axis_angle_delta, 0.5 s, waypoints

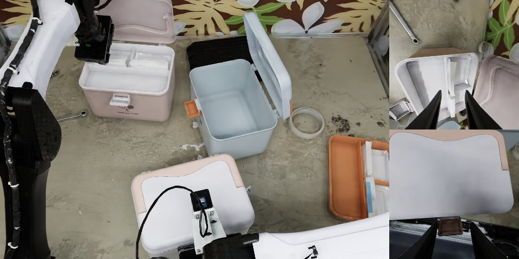R 63 -16 147, 51 5 -86, 19 -98 5, 59. L 515 210 174, 35 -4 -93, 93 -12 36, 42. Camera -98 16 789, 54 -2 -84, -3 -100 0

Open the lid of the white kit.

right position: -0.5 0.6 1.7; rotation: -0.10 0.99 0.13 17.8; gripper: 5.9
left position: 0.0 0.0 0.0; gripper: 4.2
